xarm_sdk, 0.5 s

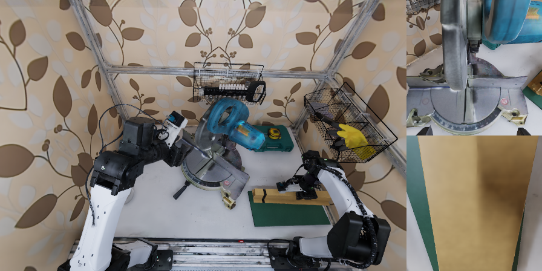R 222 -353 127, -3 -3 -100, 100 -6 -3, 30. L 268 149 447, 63 -58 -52, -68 -73 1, 65. Camera -92 96 909, 65 -2 -76, -1 -100 2
right.set_servo_cartesian([222.3, -353.1, 127.0, -178.4, 1.8, 86.5])
right.set_gripper_position(267)
left.set_servo_cartesian([267.9, 149.0, 447.4, 179.2, -59.0, -42.0])
left.set_gripper_position(579)

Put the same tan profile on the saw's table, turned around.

right.set_servo_cartesian([200.6, -278.5, 130.4, -179.7, 0.2, 83.7])
right.set_gripper_position(80)
left.set_servo_cartesian([267.7, 148.9, 447.6, 179.1, -59.0, -42.0])
left.set_gripper_position(588)
